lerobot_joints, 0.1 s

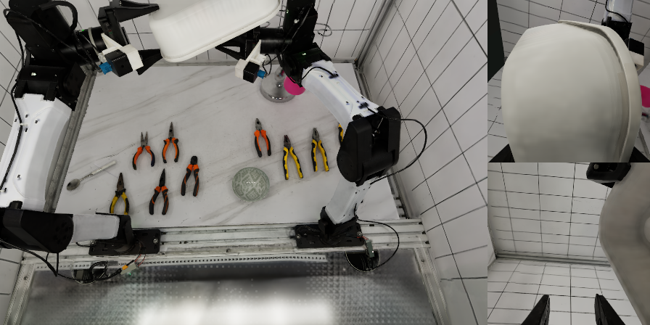R joints 20 100 90 14 -67 -89, 373 -2 416, 5 100 3, -6 -2 100, 36. L joints -7 73 86 -9 66 71, 289 111 500, 28 -96 1, -25 -9 -96, 74. Camera -183 -34 845, 47 -2 -88, -4 -100 1
{"right_j1.pos": 19.8, "right_j2.pos": 99.8, "right_j3.pos": 90.5, "right_j4.pos": 13.6, "right_j5.pos": -66.9, "right_j6.pos": -88.7, "right_grip.pos": 38, "left_j1.pos": -7.5, "left_j2.pos": 73.0, "left_j3.pos": 85.6, "left_j4.pos": -9.2, "left_j5.pos": 65.8, "left_j6.pos": 71.1, "left_grip.pos": 79}

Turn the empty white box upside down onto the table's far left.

{"right_j1.pos": 15.2, "right_j2.pos": 89.1, "right_j3.pos": 84.5, "right_j4.pos": -7.6, "right_j5.pos": -59.4, "right_j6.pos": -75.1, "right_grip.pos": 38, "left_j1.pos": -6.3, "left_j2.pos": 72.9, "left_j3.pos": 84.7, "left_j4.pos": -11.3, "left_j5.pos": 64.8, "left_j6.pos": 72.3, "left_grip.pos": 37}
